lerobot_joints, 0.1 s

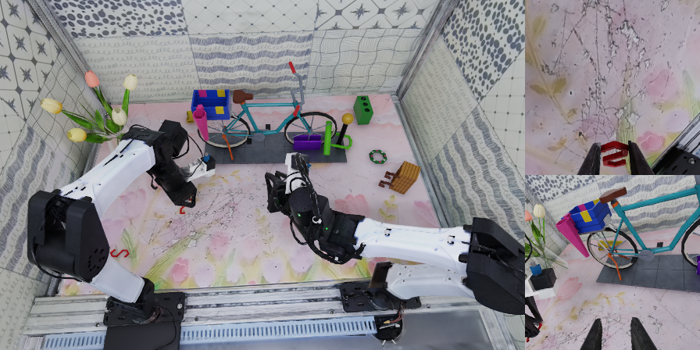R joints 59 67 32 20 35 31, 263 -40 213, 88 40 -25, 30 -88 -36, 20. L joints -19 92 70 -69 10 36, 255 191 118, -10 -18 -98, -80 -58 18, 21. Camera -117 2 858, 51 -2 -86, -5 -100 -1
{"right_j1.pos": 59.1, "right_j2.pos": 67.4, "right_j3.pos": 31.5, "right_j4.pos": 19.7, "right_j5.pos": 35.0, "right_j6.pos": 30.6, "right_grip.pos": 23, "left_j1.pos": -18.7, "left_j2.pos": 91.9, "left_j3.pos": 70.5, "left_j4.pos": -69.0, "left_j5.pos": 10.1, "left_j6.pos": 35.7, "left_grip.pos": 24}

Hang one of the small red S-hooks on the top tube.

{"right_j1.pos": 65.4, "right_j2.pos": 82.0, "right_j3.pos": 32.9, "right_j4.pos": 38.2, "right_j5.pos": 48.8, "right_j6.pos": 37.0, "right_grip.pos": 22, "left_j1.pos": -18.9, "left_j2.pos": 96.0, "left_j3.pos": 75.4, "left_j4.pos": -65.1, "left_j5.pos": 18.6, "left_j6.pos": 37.7, "left_grip.pos": 0}
